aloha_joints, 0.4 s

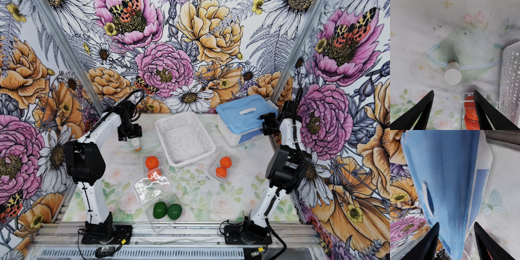R joints -24 116 104 -46 -29 52, 495 -432 185, 64 25 -73, -67 -28 -69, 60. L joints -6 118 106 -68 -4 -21, 439 268 127, 20 6 -98, 27 -96 0, 71. Camera -123 -68 867, 64 -1 -76, 0 -100 1
[-0.104, 2.057, 1.855, -1.182, -0.068, -0.375, 0.75, -0.411, 2.023, 1.813, -0.796, -0.514, 0.907, 0.64]

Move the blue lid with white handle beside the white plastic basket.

[-0.104, 2.057, 1.855, -1.182, -0.068, -0.375, 0.75, -0.403, 2.046, 1.818, -0.796, -0.504, 0.910, 0.40]
